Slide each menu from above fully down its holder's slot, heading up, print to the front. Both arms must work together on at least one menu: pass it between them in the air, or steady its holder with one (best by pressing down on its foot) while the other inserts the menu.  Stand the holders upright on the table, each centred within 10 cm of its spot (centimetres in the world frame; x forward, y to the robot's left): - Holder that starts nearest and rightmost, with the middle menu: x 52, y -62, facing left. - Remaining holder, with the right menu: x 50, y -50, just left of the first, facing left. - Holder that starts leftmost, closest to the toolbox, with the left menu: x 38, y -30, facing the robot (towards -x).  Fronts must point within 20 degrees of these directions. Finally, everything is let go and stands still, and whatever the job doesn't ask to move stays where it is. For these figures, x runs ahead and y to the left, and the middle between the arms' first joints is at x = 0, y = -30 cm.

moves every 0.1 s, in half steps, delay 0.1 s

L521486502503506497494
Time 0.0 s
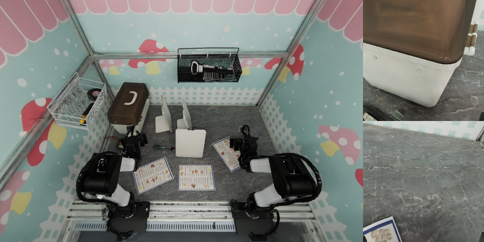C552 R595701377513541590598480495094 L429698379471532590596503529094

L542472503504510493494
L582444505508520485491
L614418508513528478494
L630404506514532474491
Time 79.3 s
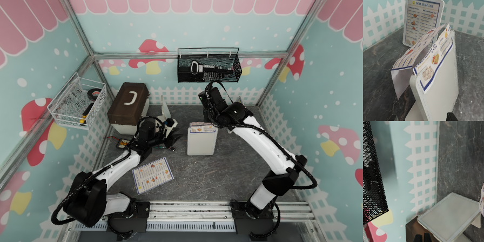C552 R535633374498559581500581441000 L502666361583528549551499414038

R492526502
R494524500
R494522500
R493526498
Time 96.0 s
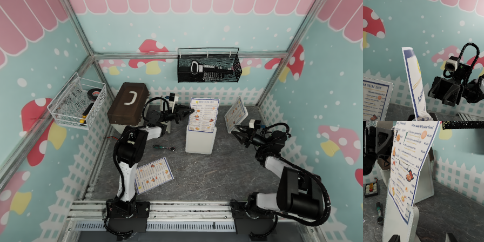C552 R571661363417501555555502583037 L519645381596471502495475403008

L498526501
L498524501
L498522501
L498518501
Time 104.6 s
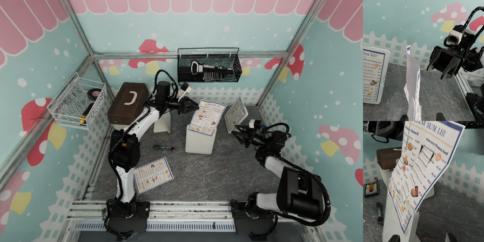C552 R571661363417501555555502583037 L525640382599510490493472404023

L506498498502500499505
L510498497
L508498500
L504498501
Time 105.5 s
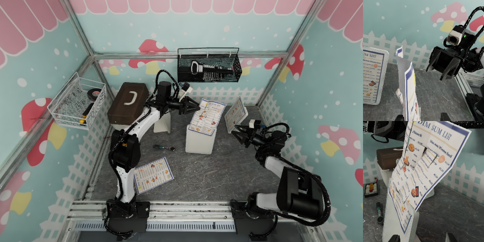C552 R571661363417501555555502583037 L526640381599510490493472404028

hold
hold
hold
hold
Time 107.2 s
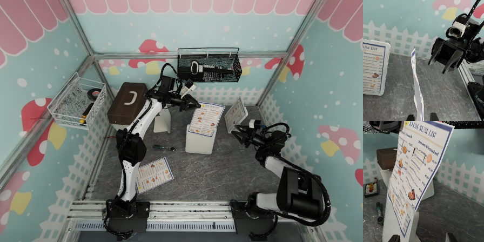C552 R571661363417501555555502583037 L527639382597522487493474404010

L499506496498502501495
L499504498498500501495
L500502500498500501495
L502502499498500501495
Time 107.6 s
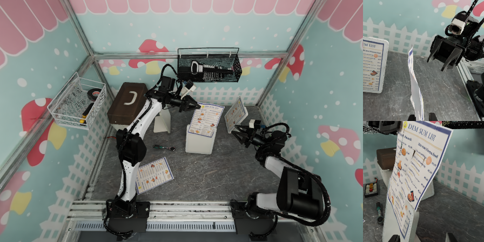C552 R571661363417501555555502583037 L527640382596523487493473404008

L502502499498500501506
hold
hold
hold
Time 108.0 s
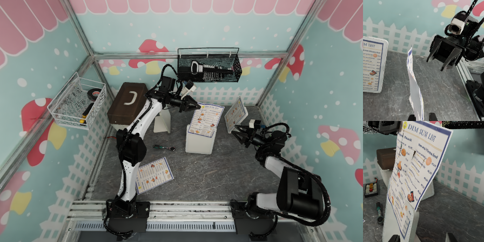C552 R571661363417501555555502583037 L527640382596523486493473404008

hold
L494504502499498496500
L490506501498498492500
L485504498499498488500
L481490497502496485500
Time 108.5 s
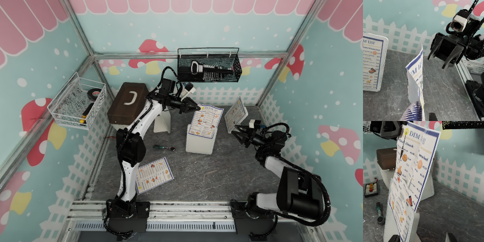C552 R571661363417501555555502583037 L527645382597522486493470405008

L478470496507496481500
L477452492513498478500
L479444493516498481500
L478448494514500482500
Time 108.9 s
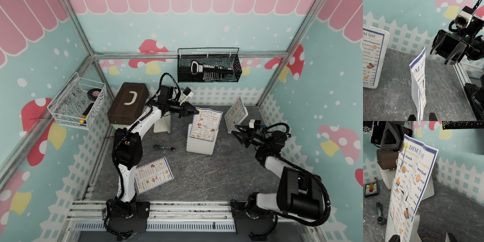C552 R571661363417501555555502583037 L526650381598517488494466406008

L476450494514498482500
L477452492512500484500
L477450492514498484500
L477452490514498482500
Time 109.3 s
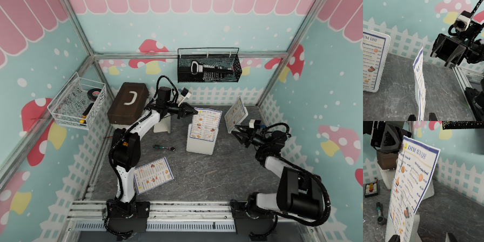C552 R571661363417501555555502583037 L524650382599512489494466406008

L477454490512500484500
L473450493514498484500
L473446493516498483500
L475452490515498486500
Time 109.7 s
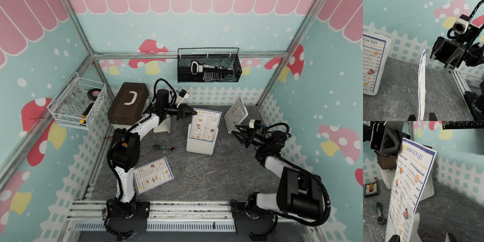C552 R571661363417501555555502583037 L523651382599508490494465406008

L479450491515500488500
L483444490516500489500
L483448490516500491500
L483456490513500494500
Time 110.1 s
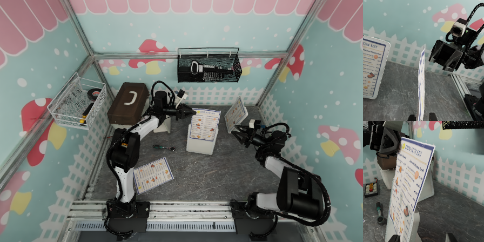C552 R571661363417501555555502583037 L522650382599504491492467406009

L483458492513498494500
L485462492511498495500
L492474494508500498500
L498490499
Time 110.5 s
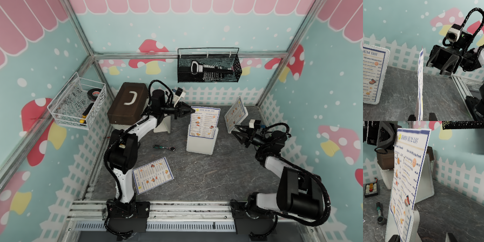C552 R571661363417501555555502583037 L520645381600502491492472404009

L501504502
L501506504
L501504504
L501502504
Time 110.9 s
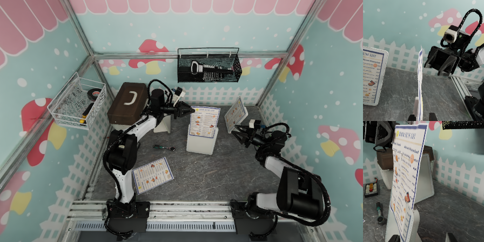C552 R571661363417501555555502583037 L520645380600502491492472404009

L501502504
L501500504
L501500504
L501502504
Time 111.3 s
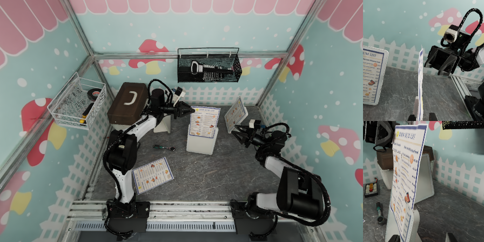C552 R571661363417501555555502583037 L520645380600502491492472404009

L501504504
L501504504
L501506504
L501506504
L501506502
L501506502
L501506502
L501506502
L501504502
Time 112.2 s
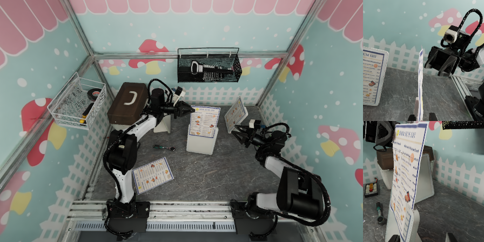C552 R571661363417501555555502583037 L520644380600502491492472404009

hold
hold
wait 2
L503504503499502498500
L504506505499504498500
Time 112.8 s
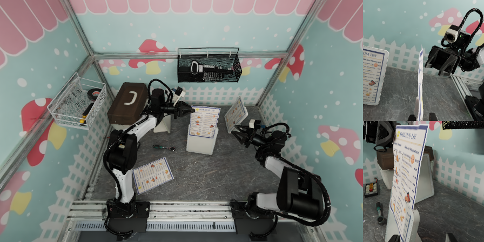C552 R571661363417501555555502583037 L520645381600502491492472404009

L506510507499508496500
L505506505501510496500
L504502499503510495500
L501500496503510495500
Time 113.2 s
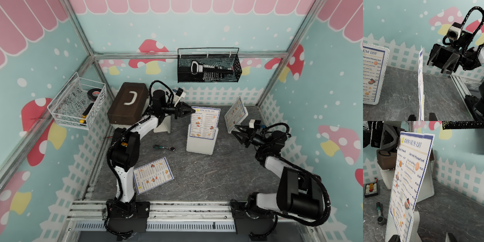C552 R571661363417501555555502583037 L521648382599501489490470405009

L500496492505508496500
L500500492503506497500
L499506490
L500508492
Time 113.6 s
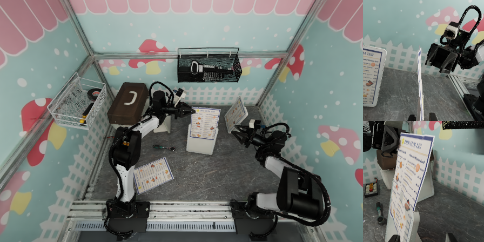C552 R571661363417501555555502583037 L521648382599500486486473405009

L499518490
L499526490
L499528490
L499526490
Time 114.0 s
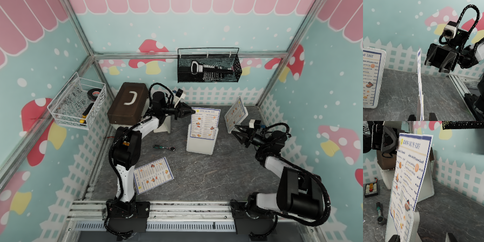C552 R571661363417501555555502583037 L521649382599499486486474404009

L499526490
L499526490
L499526490
L499528490
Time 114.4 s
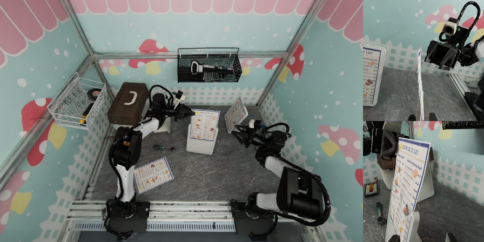C552 R571661363417501555555502583037 L521651381599499486486474405009

L499526490
L500520492
L500516494
L500512494
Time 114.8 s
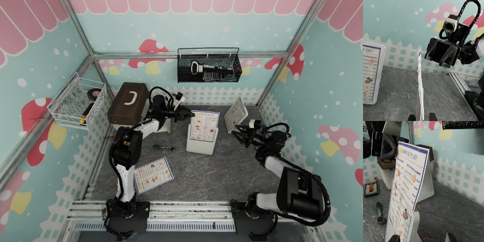C552 R571661363417501555555502583037 L521653381599499486486474404009

L500512494
L500512494
L500512494
L501508496
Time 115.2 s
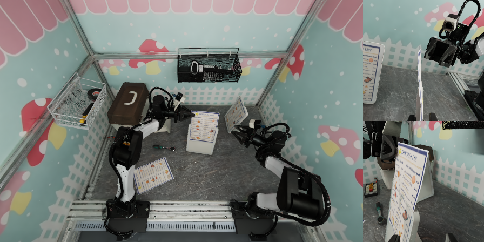C552 R571661363417501555555502583037 L521654380599499485486473405009

L501504498
hold
hold
hold
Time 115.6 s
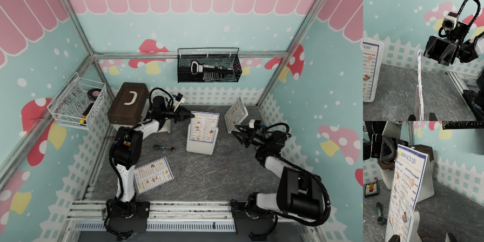C552 R571661363417501555555502583037 L521655380599499485485472405009

L501506498
L501512496
L499516496
L499516498
L499516498
L499514498
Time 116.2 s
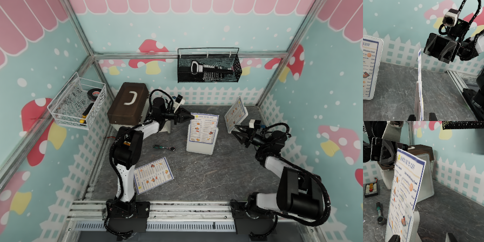C552 R571661363417501555555502583037 L520657379599500485486471405009

L499514496
L499514496
L501514496
L501514498
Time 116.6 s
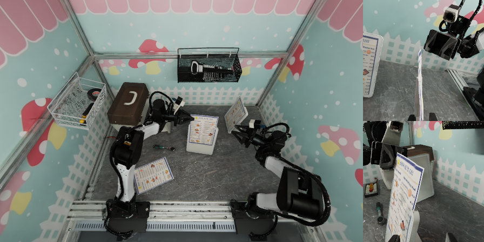C552 R571661363417501555555502583037 L520660379599500485486471405009

L499514498
L499512498
L499512496
L499514496
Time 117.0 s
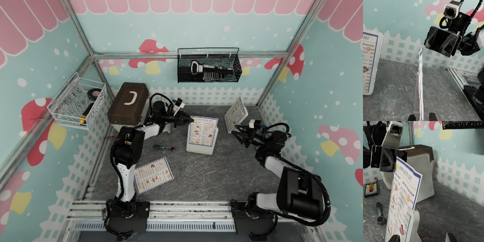C552 R571661363417501555555502583037 L520662378599500485486471405009

L499512498
L499512498
L501514498
L499512498
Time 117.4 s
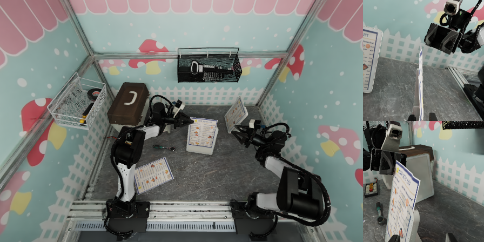C552 R571661363417501555555502583037 L520665377599500485486471405009

L499512498
L501514498
L501508498
L502506499
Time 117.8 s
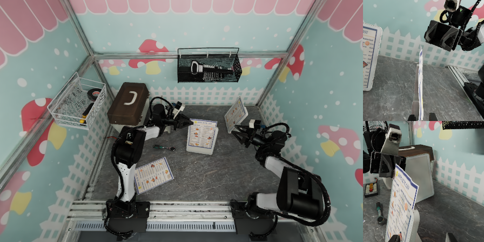C552 R571661363417501555555502583037 L519667377599500485486471405009

hold
hold
hold
hold
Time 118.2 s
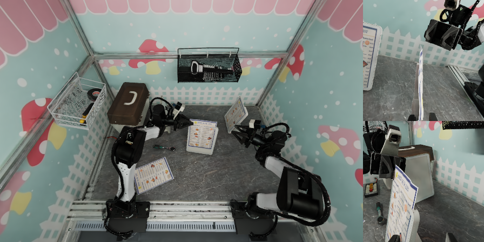C552 R571661363417501555555502583037 L519667377599499485485472405009

L502500499500500500514
L502500499500500500507
hold
hold
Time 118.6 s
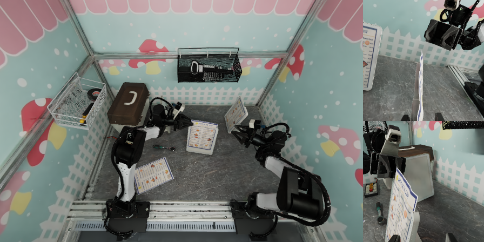C552 R571661363417501555555502583037 L519667377599499485485472405017

hold
hold
hold
L496498501500500500512
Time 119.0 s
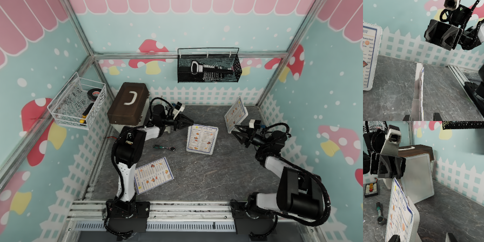C552 R571661363417501555555502583037 L519667377599499485485472405016

L492496502500500500512
L486496504500500500513
L481494505500500500507
L479494506
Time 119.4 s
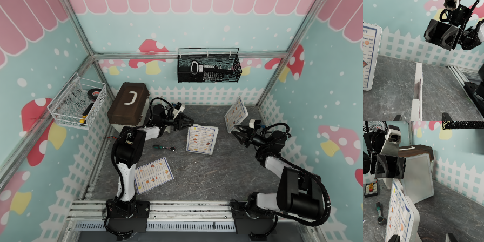C552 R571661363417501555555502583037 L520667377599499485485472405032

L479492506
L481494507
L485494506
L488494503
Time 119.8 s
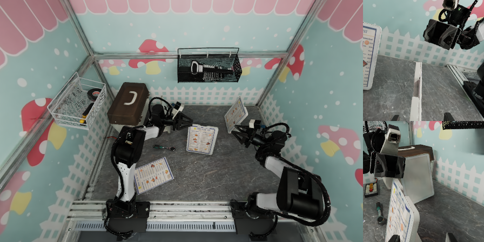C552 R571661363417501555555502583037 L518667377599499484485472405033

L488494503
L489494505
L491494505
L494494502
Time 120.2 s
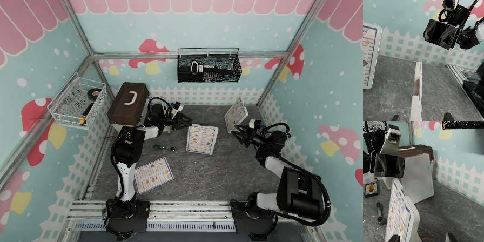C552 R571661363417501555555502583037 L517667377599499484485472405033

L498494501
L499494498
L499496498
L499496498
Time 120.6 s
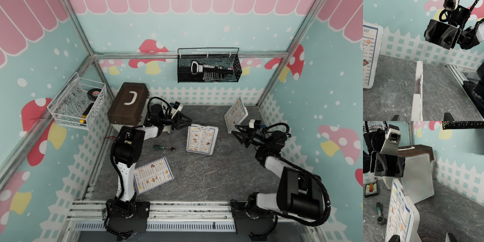C552 R571661363417501555555502583037 L517667377599499485485471405033

L500496500
L500496500
L500496500
L500496500
L500496500
L500496500
L500496500
L500496500
L500496500
L500496500
hold
L500496500
L500496500
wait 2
R493516506493490496517 L496488501499494498511
R485532512485482490517 L490480503498490499511
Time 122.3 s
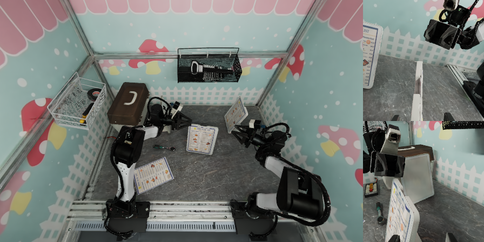C552 R571661363416502555555502584045 L517666377599499485485471405039

R471558516472466483525 L486472510491476498511
R458586513458454476516 L486470525486460495506
R454606492446446475508 L493484541479442498509
R452622469435438474500 L501500556472430497506
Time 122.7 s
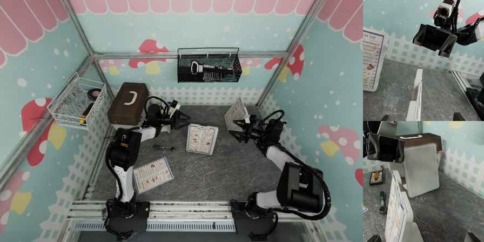C552 R569663369412512545546501589069 L515661377600498495494470405051

R453612450435436476500 L500514560471422502509
R454596438438434477500 L498524561472418503507
R458574430447442481500 L489532553474416509510
R466552426455452487500 L478538549477416515506
